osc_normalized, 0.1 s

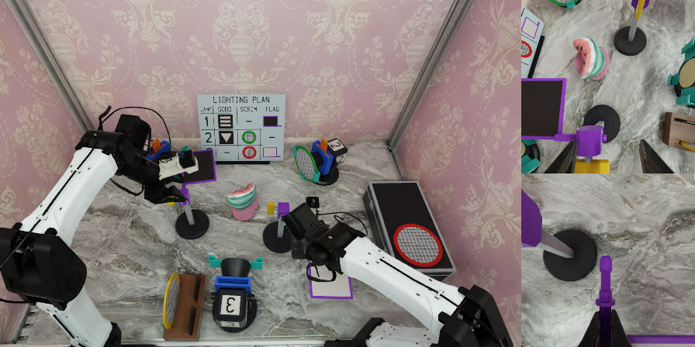R 250 -179 128, 52 -5 -85, -4 -100 3, 10. L 352 153 229, 15 -57 -80, -98 -18 -6, 56. Camera -127 -39 879, 63 -1 -77, -1 -100 1

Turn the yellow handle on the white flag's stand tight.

[0.001, 0.075, 0.039, 0.002, -0.005, 0.022, 1.00, -0.019, -0.073, 0.015, -0.068, -0.024, 0.001, -0.02]
